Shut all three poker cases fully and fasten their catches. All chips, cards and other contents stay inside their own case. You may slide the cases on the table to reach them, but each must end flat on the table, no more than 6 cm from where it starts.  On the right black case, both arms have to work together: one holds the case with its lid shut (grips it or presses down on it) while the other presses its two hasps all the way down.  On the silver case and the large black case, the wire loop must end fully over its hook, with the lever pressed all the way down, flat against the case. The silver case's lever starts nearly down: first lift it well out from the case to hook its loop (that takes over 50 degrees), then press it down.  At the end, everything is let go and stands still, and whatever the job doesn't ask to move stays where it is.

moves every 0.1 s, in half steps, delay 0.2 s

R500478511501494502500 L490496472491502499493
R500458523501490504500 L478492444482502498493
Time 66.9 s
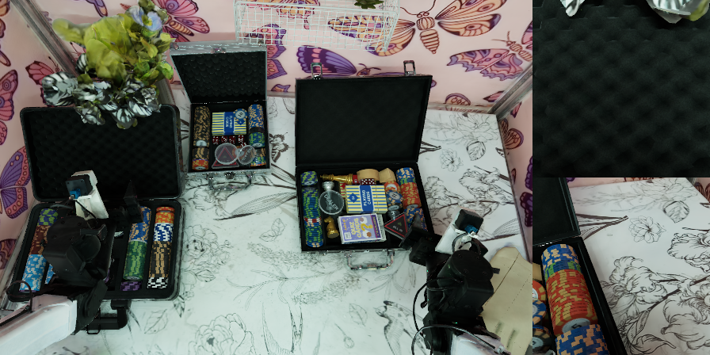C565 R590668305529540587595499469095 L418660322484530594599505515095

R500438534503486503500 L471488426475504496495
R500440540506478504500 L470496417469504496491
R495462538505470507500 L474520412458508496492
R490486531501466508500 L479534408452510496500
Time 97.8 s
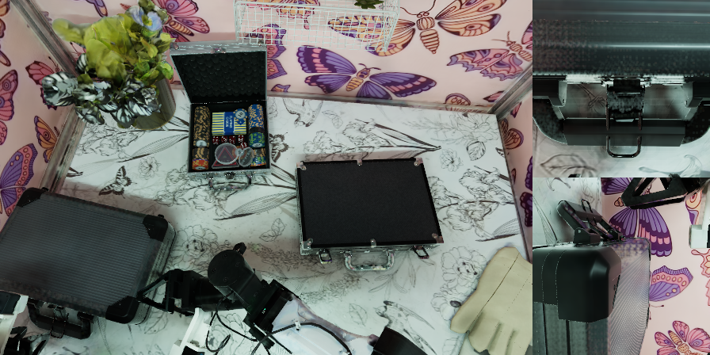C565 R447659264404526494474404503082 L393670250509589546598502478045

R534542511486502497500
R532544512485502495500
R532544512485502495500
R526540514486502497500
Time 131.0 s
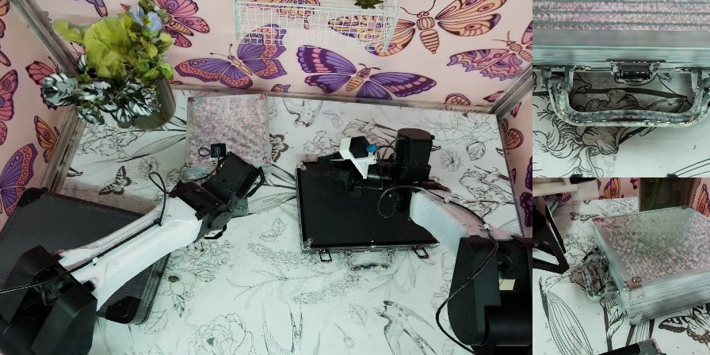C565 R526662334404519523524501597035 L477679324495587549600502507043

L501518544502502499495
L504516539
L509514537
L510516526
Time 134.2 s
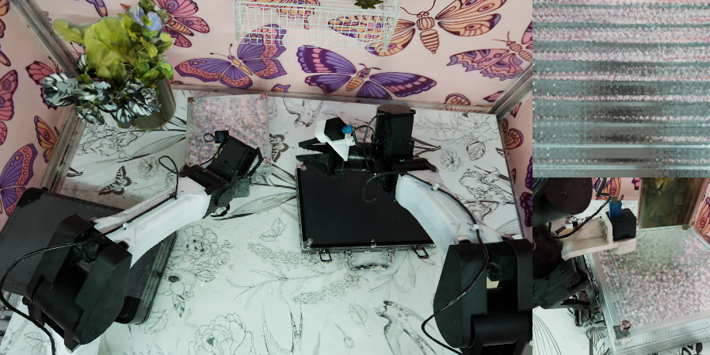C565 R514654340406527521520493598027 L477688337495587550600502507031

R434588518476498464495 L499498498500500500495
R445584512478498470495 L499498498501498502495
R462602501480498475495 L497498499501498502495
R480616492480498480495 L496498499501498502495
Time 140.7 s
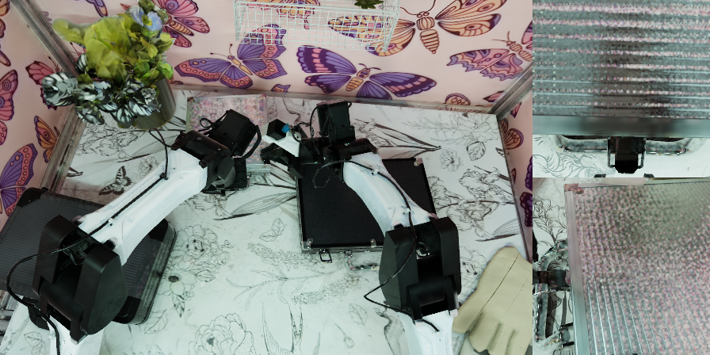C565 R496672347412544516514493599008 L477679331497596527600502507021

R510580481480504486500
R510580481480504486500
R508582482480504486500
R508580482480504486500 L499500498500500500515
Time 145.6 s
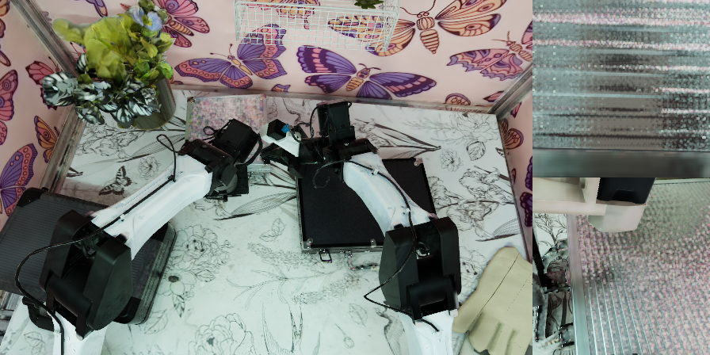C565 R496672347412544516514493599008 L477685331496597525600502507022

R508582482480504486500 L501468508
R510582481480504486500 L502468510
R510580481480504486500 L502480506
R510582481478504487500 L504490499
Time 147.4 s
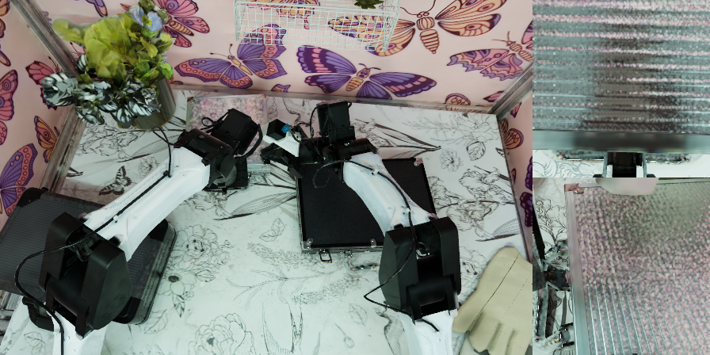C565 R496672347412544516514493599008 L477679332496596526600502507022

R510580481480504486500
R510580481480504486500
R510582481478504487500 L499502503
R508582482480504486500 L498504507
R510580481480504486500 L500506511
R510582481480504486500 L500506513
R510582481480504486500 L500506517
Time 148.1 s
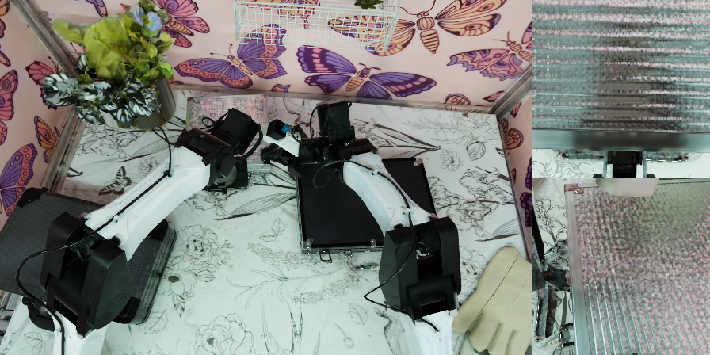C565 R496672347412544516514493599008 L477679332495597525600503507022

R510582481480504486500 L499506520
R510582481478504487500 L499506522
R510582481478504487500 L500504523
R510582481478504487500 L501500525506498498500
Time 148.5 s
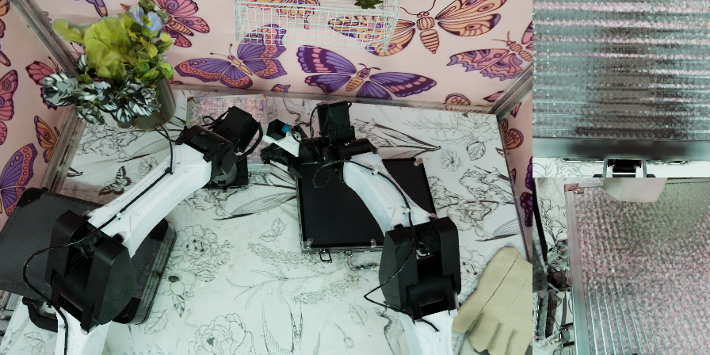C565 R496672347412544516514493599008 L477680333495597523600503506022

R510580481480504486500 L501498527506498498500
R510580481480504486500 L501498525508498497500
R508582482480504486500 L502496523508498497500
R510582481478504487500 L501496521508498497500
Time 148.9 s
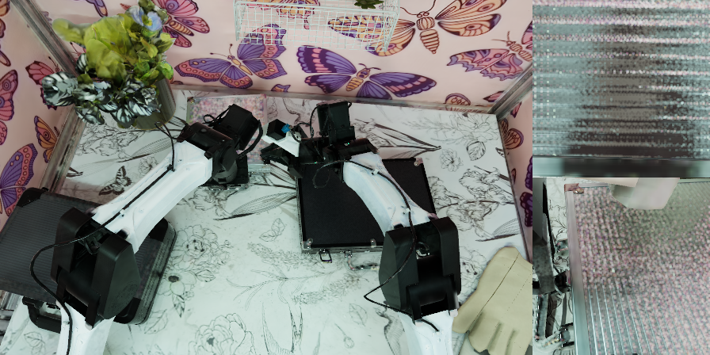C565 R496672347412544516514493599008 L477681334495597522600504506022

R510580481480504486500 L501496519508498497500
R510582481480504486500 L501494519508498497500
R510582481478504487500 L501496519508498497500
R510582481478504487500 L502496516508498499500
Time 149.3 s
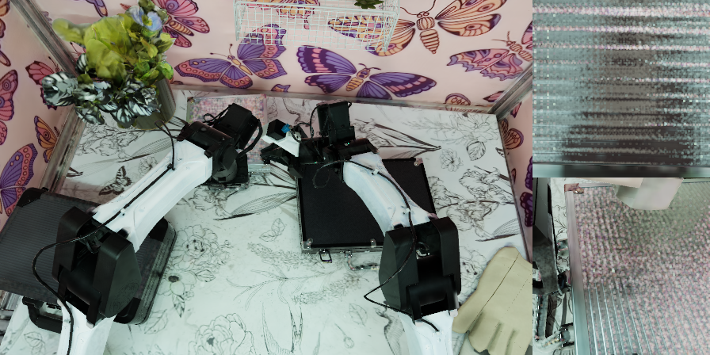C565 R496672347412544516514493599008 L477681334495597522600503506022

R510582481480504486500 L502496516508498499500
R510582481480504486500 L501496515506498500500
R510582481478504487500 L500496513506500500500
R510580481478504487500 L502496510
R510582481480504486500 L501496508
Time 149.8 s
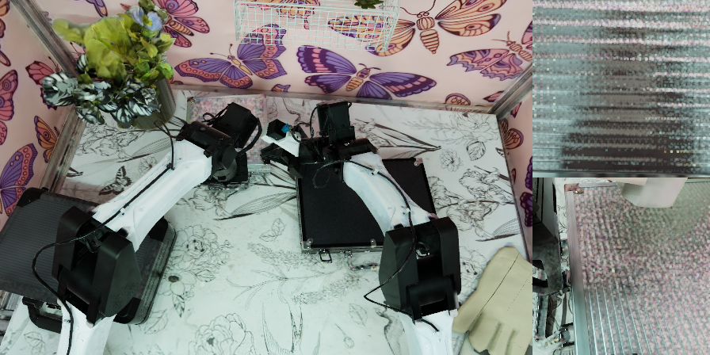C565 R496672347412544516514493599008 L477681335496597523600503507022

R510582481480504486500 L502496506
R510580481478504487500 L501496502
R510582481478504487500
R510582481480504486500
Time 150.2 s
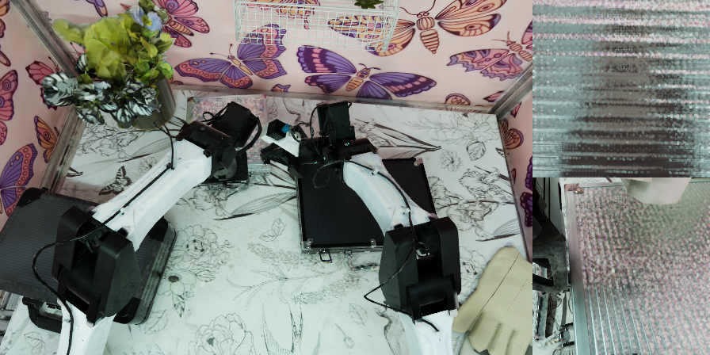C565 R496672347412544516514493599008 L477681336496597525600503507022

R508580482480504486500 L502498499500500500512
R510580481480504486500 L502498499500500500512
R510582481478504487500 L501498497500500500507
R508582482478504487500
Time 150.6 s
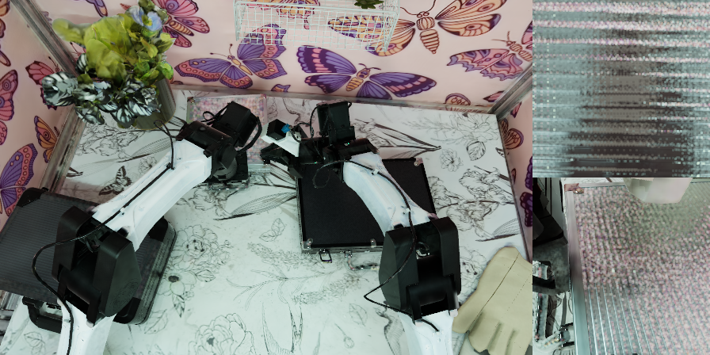C565 R496672347412544516514492599008 L477680337496597525600503507029

R510582481478504487500
R510582481478504487500
R510582481478504487500 L500488494504500499500
R510582481480504486500 L500478487508500499500
R510582481478504487500 L499472481515500501500
R510582481478504487500 L497462475522498503500
R510582481478504487500 L499466468527498503500
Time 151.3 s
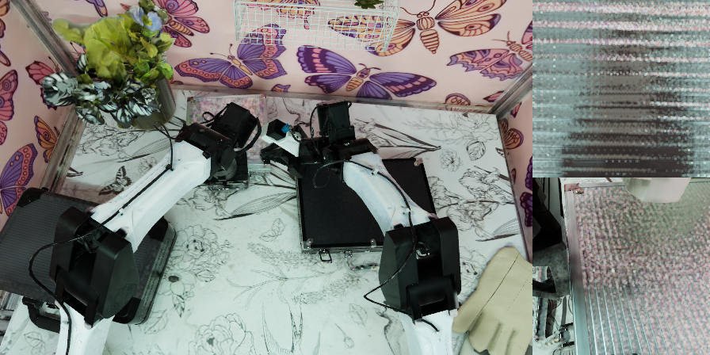C565 R496672347412544516514492599008 L477680337496596528600502507032

R508580482480504486500 L498474467529498502500
R508580482480504486500 L496486472527498503500
R510582481480504486500 L494492477527496505500
R510580481478504487500 L494494479527496505500
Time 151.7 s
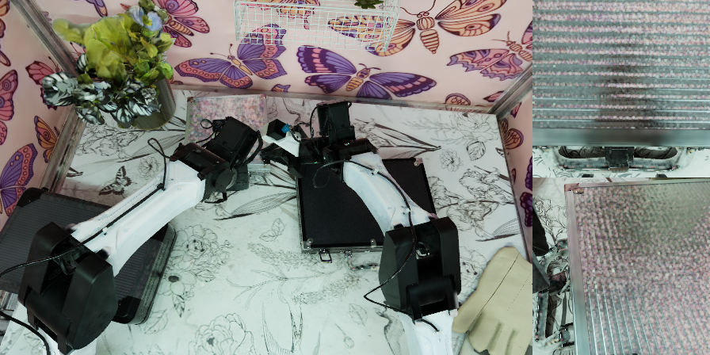C565 R496672347412544516514492599008 L478676333497591542600501506032

R510580481478504487500 L494492477527496505500
R510582481478504487500 L493488481520498503500
R510582481480504486500 L494486489511498502500
R510582481478504487500 L491488493
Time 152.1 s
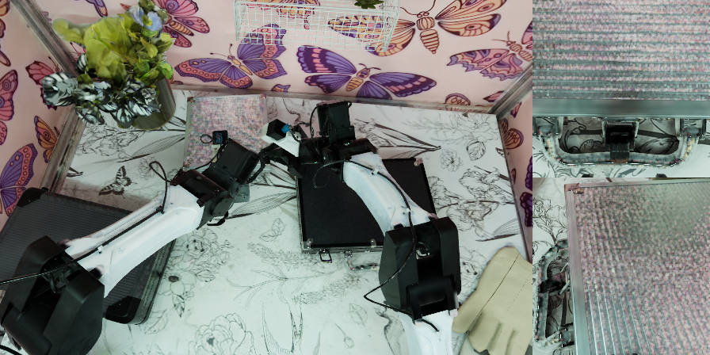C565 R496672347412544516514492599008 L478677331495584554600502506032

R510582481478504487500 L489496487
R508582482478504487500 L487500481495498504500
R510582481478504487500 L486502480493498505500
R510580481480504486500 L486504480493498505500
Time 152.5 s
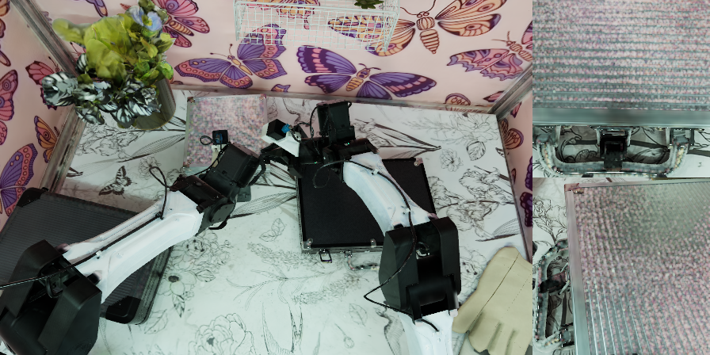C565 R496672347412544516514492599008 L479675332496581559600500507032

R510580481480504486500 L489506481493500505500
R510582481480504486500 L492508484495500504500
R510582481480504486500 L496508489
R510582481480504486500 L500504494
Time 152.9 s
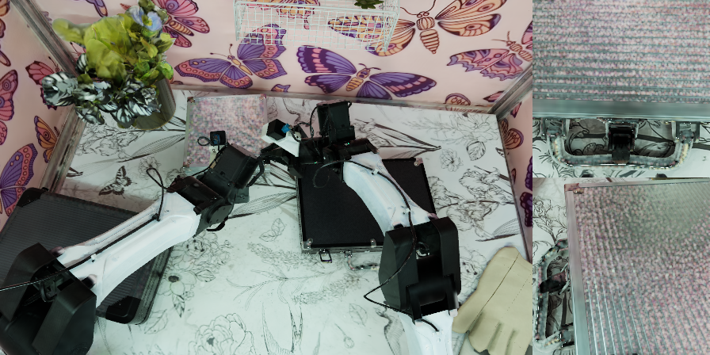C565 R496672347412544516514493599008 L478675331495581558600501508032

R510580481480504486500
R510582481480504486500
R510582481478504487500
R510582481478504487500
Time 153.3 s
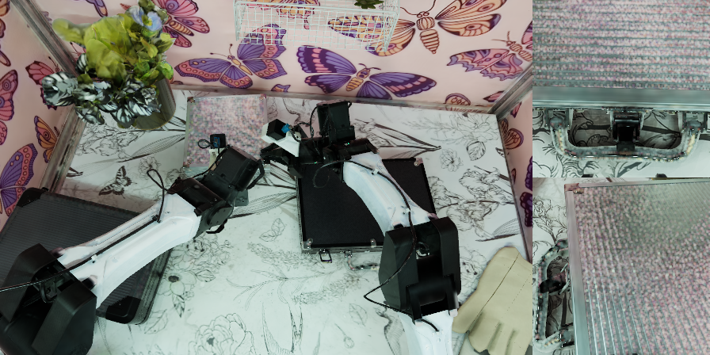C565 R496672347412544516514493599008 L477676329494582557600502508032

R508582482480504486500 L501504508500500500479
R510582481480504486500 L500508513500500500479
R510582481478504487500 L500518517500500500484
R508580482480504486500 L500528523500500500495
R510580481480504486500 L502540523
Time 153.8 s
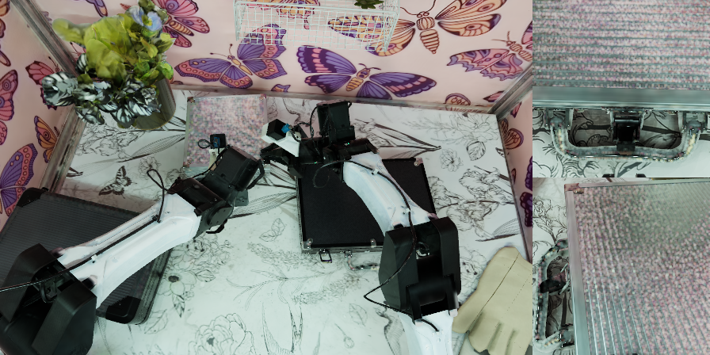C565 R496672347412544516514493599008 L477676329494582557600502508011

R510582481480504486500 L504552522
R510582481478504487500 L501548519
R510582481480504486500 L498546518
R510580481480504486500 L496546518
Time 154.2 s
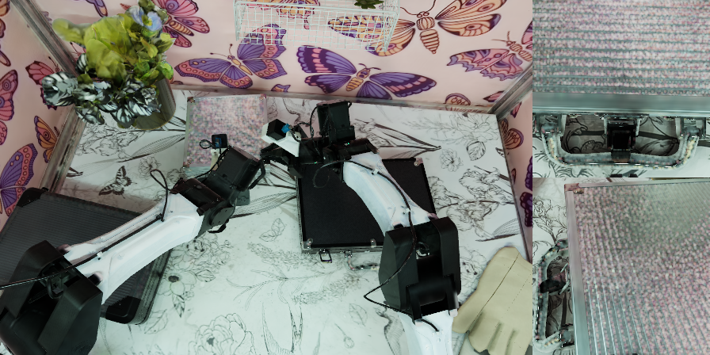C565 R496672347412544516514493599008 L478678331494582558600502508005

R510582481480504486500 L495548521
R510582481478504487500 L493550522
R508580482480504486500 L494546524
R510580481480504486500 L496538525
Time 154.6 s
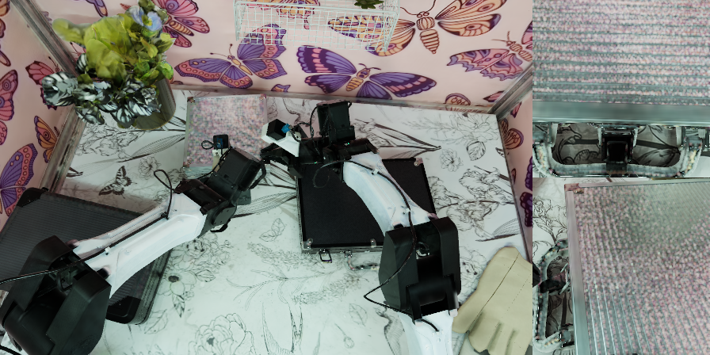C565 R496672347412544516514493599008 L478680332494581558600501508005

R510582481478504487500 L498534529
R510582481480504486500 L500530530
R508580482480504486500 L502524529
R510582481478504487500 L504520524
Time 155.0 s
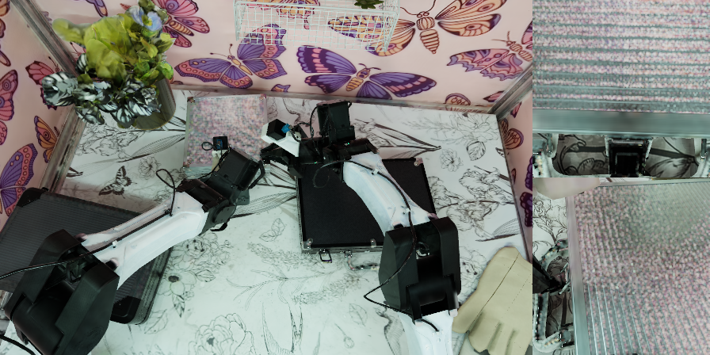C565 R496672347412544516514493599008 L477683333493582557600503508005

R508582482480504486500 L506518521
R510580481480504486500 L505518519
R510582481480504486500 L505520519
R510582481478504487500 L504518516
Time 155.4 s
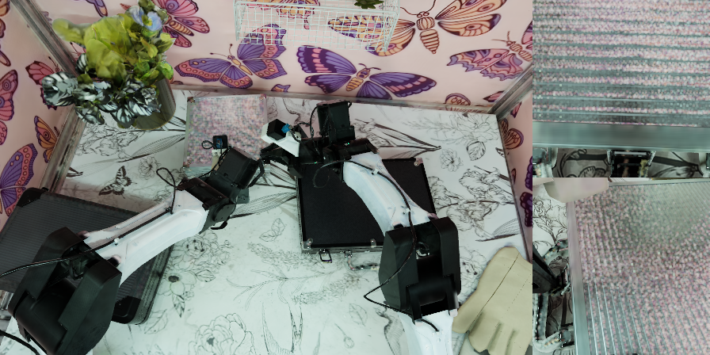C565 R496672347412544516514493599008 L477684334493582557600503508005

R510582481478504487500 L503514514
R510582481480504486500 L502512512
R510580481480504486500 L502508510
R510580481478504487500 L500500506
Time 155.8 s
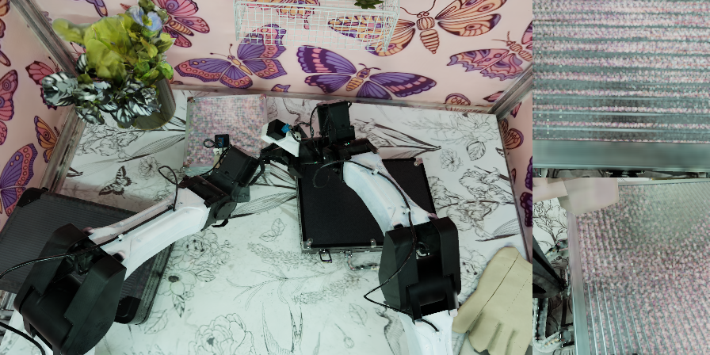C565 R496672347412544516514493599008 L477686335493582556600503507005

R510582481478504487500 L502492506
R510582481478504487500 L502490506
R508580482478504487500 L502490506
R510582481478504487500 L502490506
R510582481478506487500 L502492506
R510582481480506486500 L501492504
R510582481480504486500 L501492504
R510582481478504487500 L501492504
R510582481478506487500 L501492504
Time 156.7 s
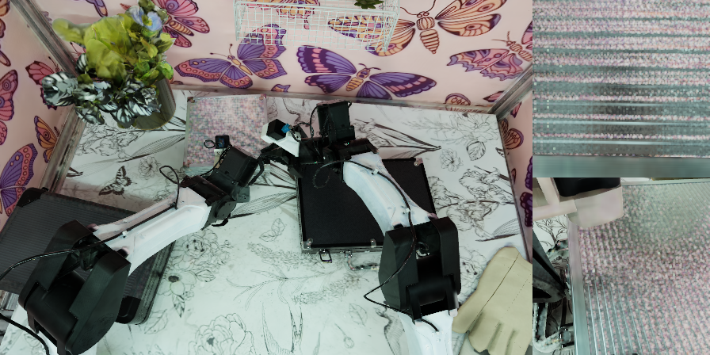C565 R496672347412544516514492599008 L477688336494583556600503507005

R510580481478506487500 L501492504
R510582481478506487500 L501492504
R510582481478506487500 L501492504
R510582481478506487500 L501492504
R510582481480506486500 L501492504
R510582481478504487500 L501492504
R510582481478506487500 L501480491504500499500
R510582481478506487500 L503468478508500499500
R510582481478506487500 L503458461513500500505
R510582481478506487500 L501450444515500501505
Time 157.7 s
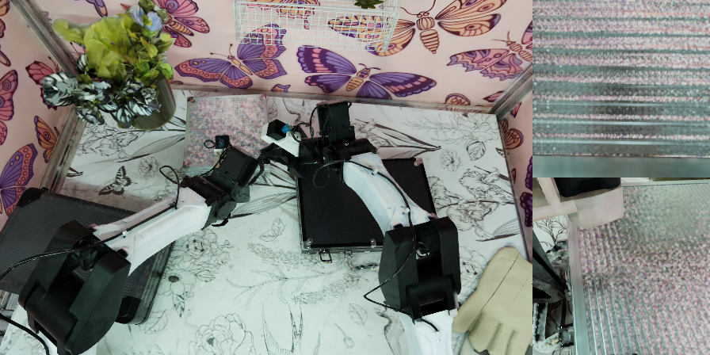C565 R496672347411544516514492599008 L477687336494583556600503507005

R510582481478506487500 L503462422518500504517
R510582481478506487500 L502486399517500506515
R510582481478506487500 L495504389519500510522
R510582481478506487500 L492506392521498510515
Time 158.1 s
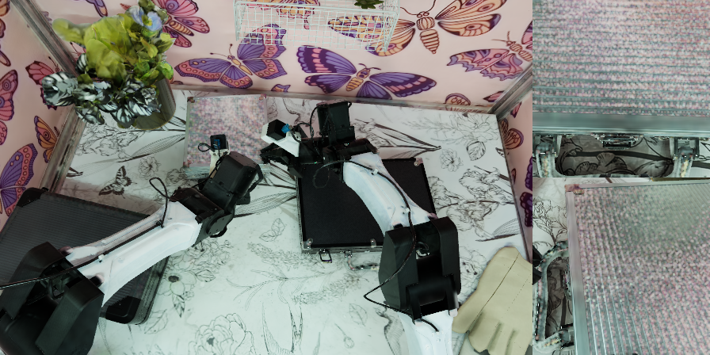C565 R496672347411544516514492599008 L479676331496574567600498507019

R510582481478506487500 L488504428515496507508
R510582481477506485500 L487506458507496506500
R510582481478506487500 L483512476500496506500
R510582481478506487500 L478524476495498508500
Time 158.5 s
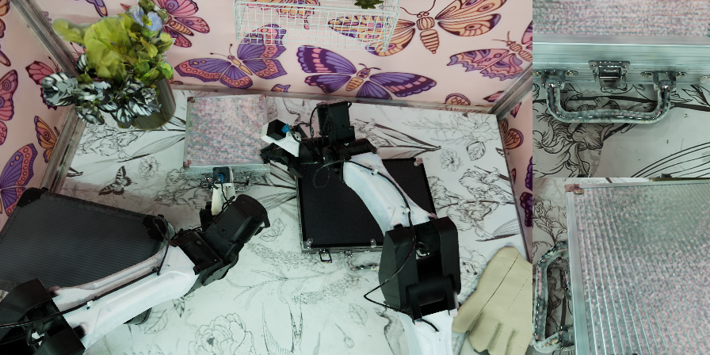C565 R496672347411544516514492599008 L481674319496565576600499506037

R510582481478506487500 L479530472491500510500
R510582481478506487500 L480532469489500510500
R510582481478506487500 L483530472488500509500
R510582481478506487500 L486520480490500508500
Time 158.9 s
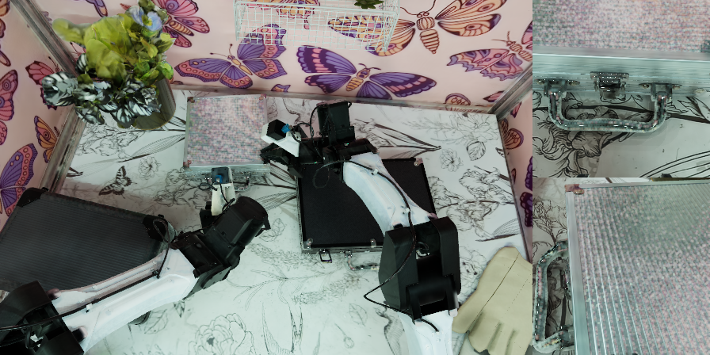C565 R496672347411544516514492599008 L480673319495562578600498508037

R510582481478506487500 L491514486493502505500
R510582481478506487500 L497508491495502504500
R510582481478506487500 L500504494
R510582481478506487500 L503502497
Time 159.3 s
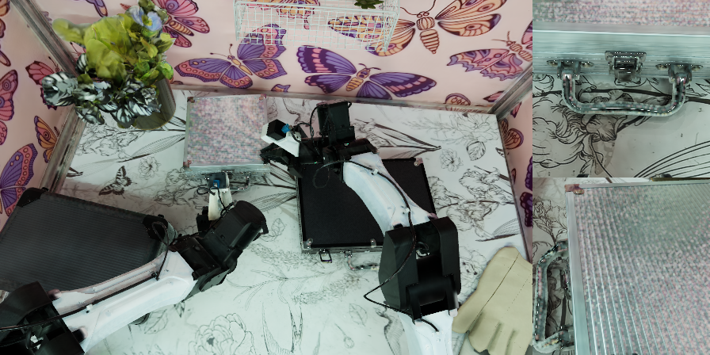C565 R496672347411544516514492599008 L478675316493565576600501508037

R510582481478506487500 L504500501
R510582481477506485500 L506498500
R510582481478506487500 L506498500
R510582481478506487500 L504498501
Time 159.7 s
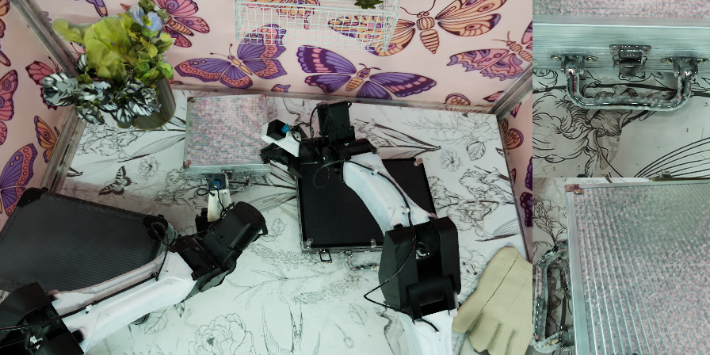C565 R496672347411544516514492599008 L477676316492566575600503508037

R510582481477506485500 L505498502
R510582481478506487500 L503498503
R510582481478506487500 L503498503
R510582481477506485500 L503498503
R510582481478506487500 L503498503
R510582481478506487500 L503498503
R510582481478506487500 L503498503
R510582481478506487500 L501498504
R510582481478506487500 L501498504
R514552480478506487500
R520522480478506487500
R524496478477506485500
R529468474477508485500
R534440471481510488500
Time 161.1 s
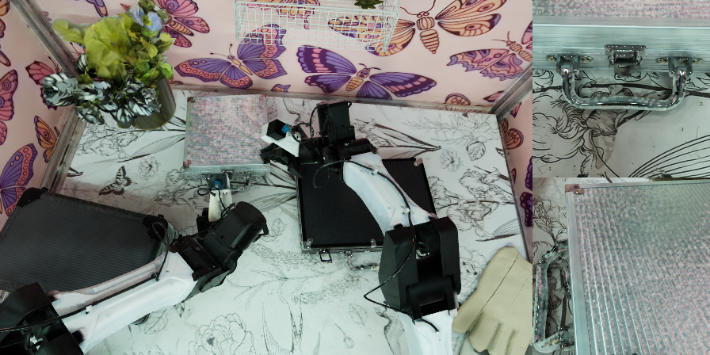C565 R496672347412544516514493599008 L478676316493566575600502508037

R534418471486512490500
R535410457493524494500
R540406447497536497500
R542418440501546497500
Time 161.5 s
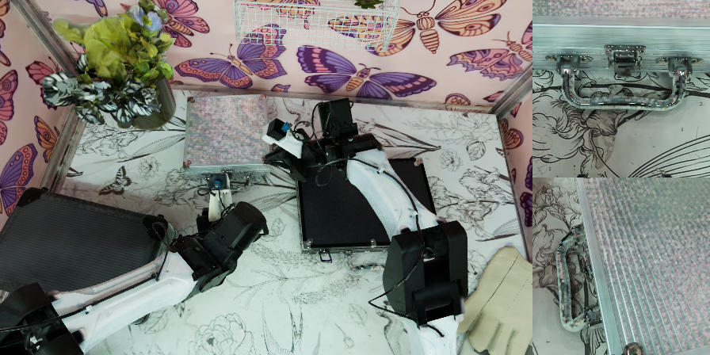C565 R499671342416553514518503598008 L478676316493566575600502508037

R536420459508550499500
R535432468513554500500
R529440468511554500500
R527444464511556500500
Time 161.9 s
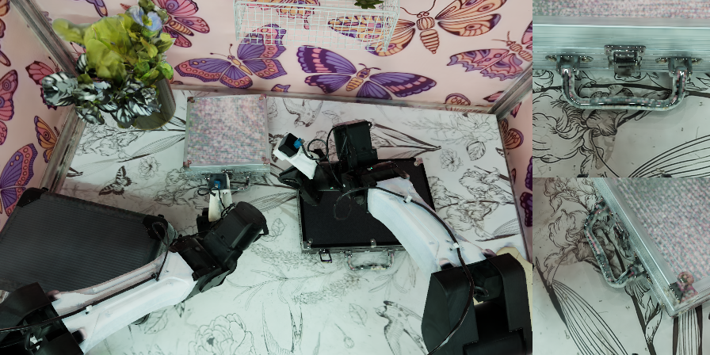C565 R507666328424560525538509592008 L478676316493566575600502508037

R528442466513556500500
R531442467513556500500
R533446467511558500500
R533450467511556500500 L527486505502512499500
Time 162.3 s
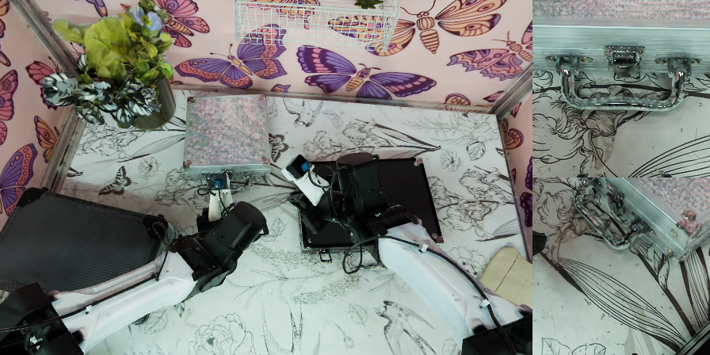C565 R512666317437566541560508580008 L478676316493566575600502508037

R534458466509554501500 L553470510502526499500
R529458481510544503500 L557468511502528499500
R529462481510544503500 L570466511501536497500
R531468474510546503500 L575468507502540499500
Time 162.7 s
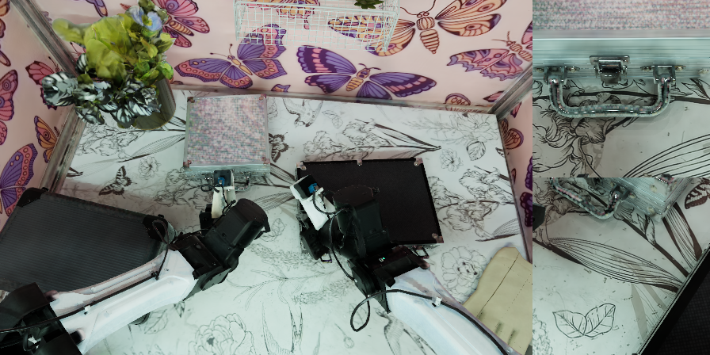C565 R517665307451569553577506563008 L482673317497565576600501502037

R525470474510540503500 L565476504500536500500
R527470469510542503500 L575478507502540499500
R533474467507548502500 L584484508500544500500
R529478470505540502500 L570494504501536502500
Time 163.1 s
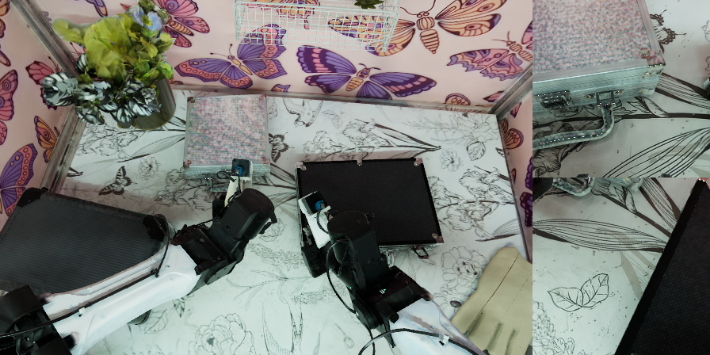C565 R520666300463571560587503549008 L491667320511563577599500486037

R534484464505544502500 L577500506501540502500
R538490458504550501500 L584504503501544502500
R532488465505540502500 L570506504500536500500
R536488464504544501500 L576508504502540499500
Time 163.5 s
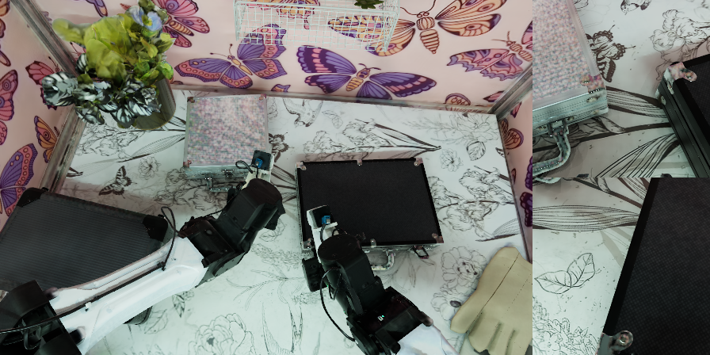C565 R524667293477572565594501533008 L501664322525562574595500468037

R542492459504550501500 L582510504501544497500
R534490466505542502500 L570510504501536497500
R527486481506530504500 L575510507501540497500
R522480501508520505500 L581510506501544497500
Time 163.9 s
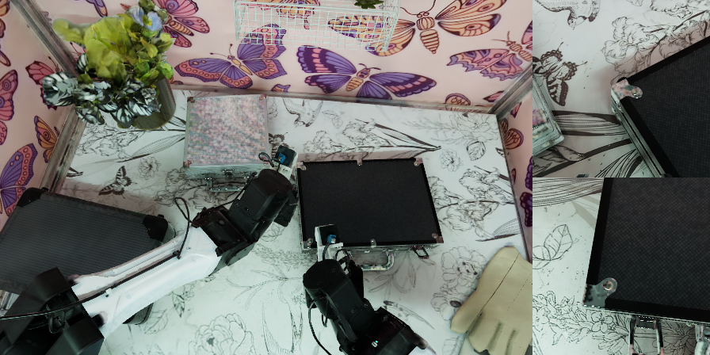C565 R527669285490574566599498516008 L512664324538562569587500451037

R513478506508514505500 L569508507501536497500
R509476507508510505500 L572512504502538499500
R507476508508508505500 L577516502502544499500
R503478508508506505500 L563516503500536500500
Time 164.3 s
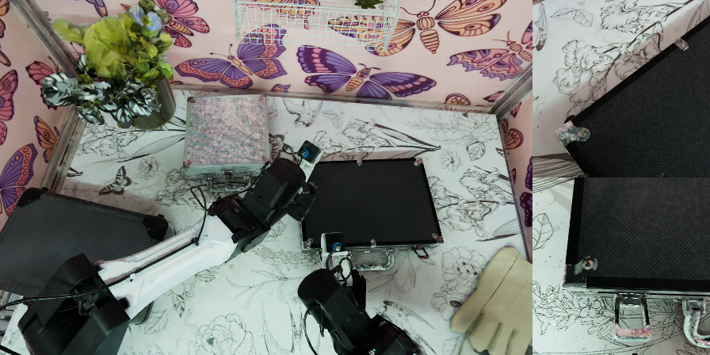C565 R529670283496575566600497508008 L523664326551560562577500437037

R500486506506504504500 L564522500498540501500
R499492504 L568526499497544503500
R499496503 L555524499497534503500
R497496503 L555534499497538503500
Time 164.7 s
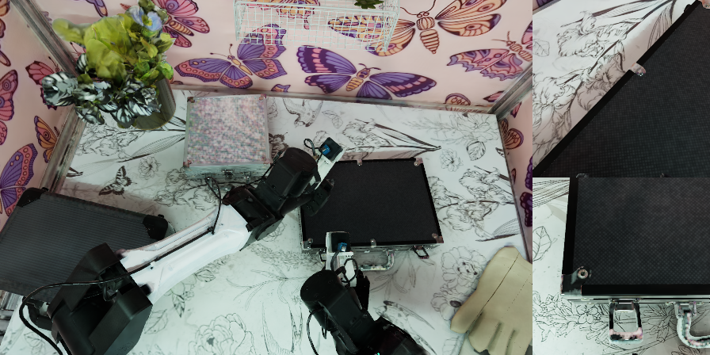C565 R530667283497573569600499505008 L534663328562557553565500424037

R497498503 L559542498495542504500
R497496503 L549538501495534504500
R496496501 L528564494493526505500
R496498501 L508588486491518505500
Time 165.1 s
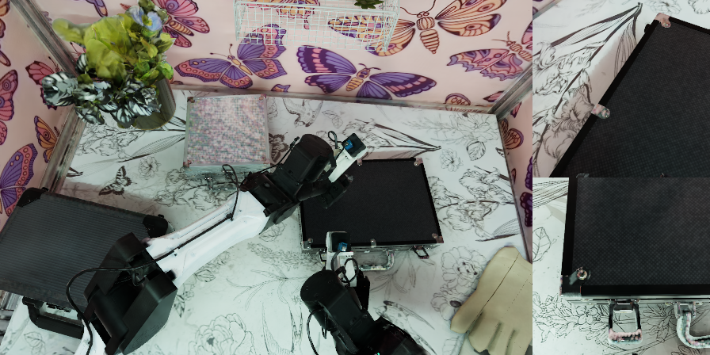C565 R530667283497573569600499505008 L545663330572555543550502413037

L503574490493512505500
L495576493494506502500
L491568493
L488566491
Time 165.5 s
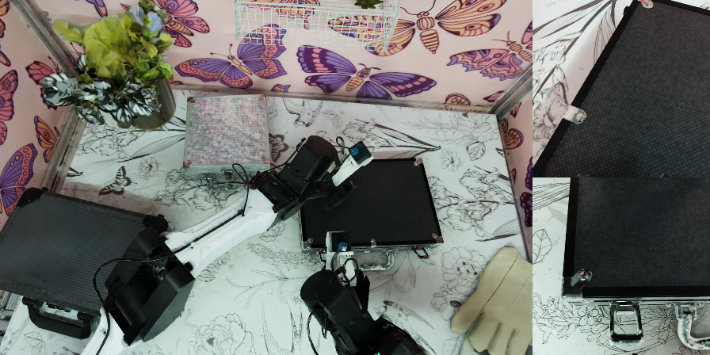C565 R530667283497572569600500505008 L548671329573558536543501410037

L490556495
L486566490493502505500
L481574488492502507500
L480580486490502508500
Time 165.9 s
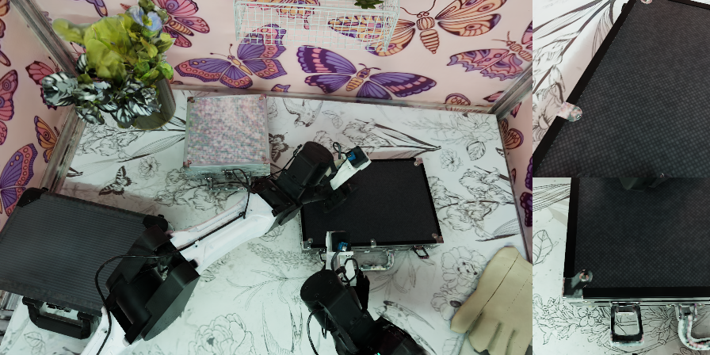C565 R530667283497572569600500505008 L548673329576554537542502409037

L477586485489502510500
L475592484488500513500
L474598482486500514500
L472604481485500516500
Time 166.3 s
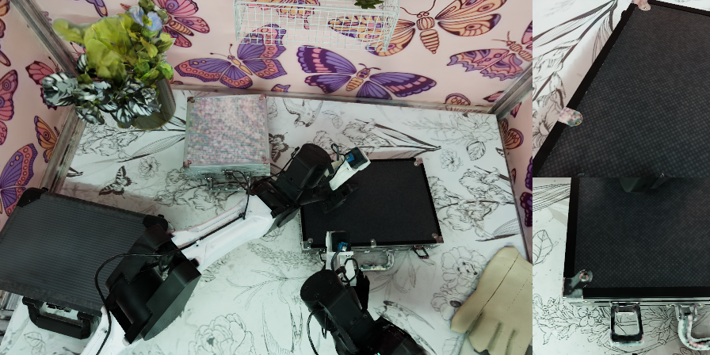C565 R530667283497572569600500505008 L549673330578550537542503409037

L471606479483500517500
L471606479483500519500
L469606479482500520500
L469606479480500520500
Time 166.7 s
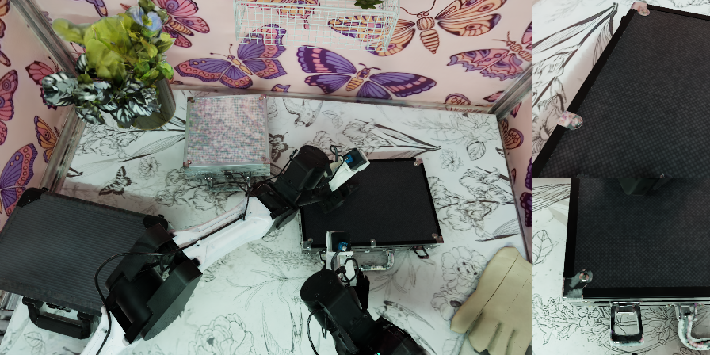C565 R530667283497572569600500505008 L549673330579548538541504409037

L469606479480500520500
L469606479480500520500
L471604479480498522500
L473598478480498522500
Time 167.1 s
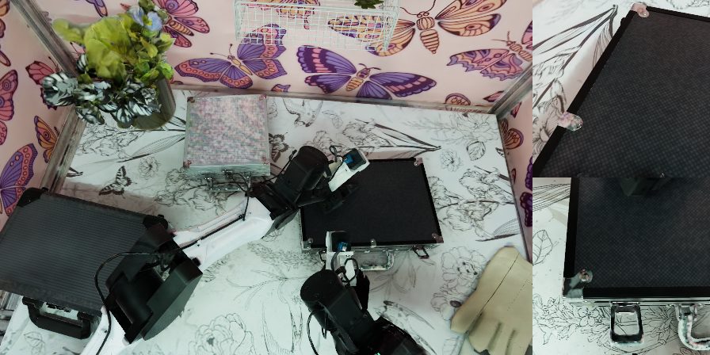C565 R530667283497572569600500505008 L549673330580547538541504409037

L471598479480498522500
L471598479480498522500
R502502512 L473600478480498522500
R505506526 L473600478480498522500
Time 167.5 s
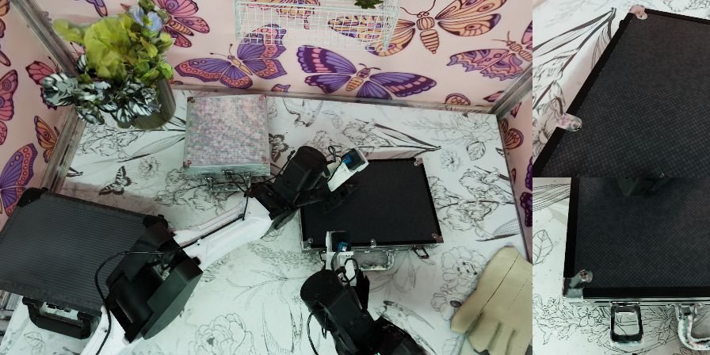C565 R530667283497572569600500505008 L549673330581546537540504409037

R504508535500496500500 L473598478480498522500
R502512540 L471600479481498524500
R496506529500494500500 L473600478481498524500
R490502519501494502500 L471598479481498524500
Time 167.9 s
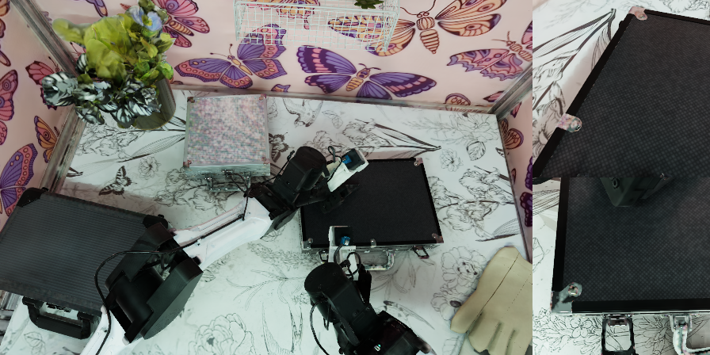C565 R532668287498572569600500504008 L549673330581546537540504409037

R489498510 L473600478481498524500
R491500505 L473598478481498524500
R495502504 L473598478481498524500
R495502504 L471598479481498524500
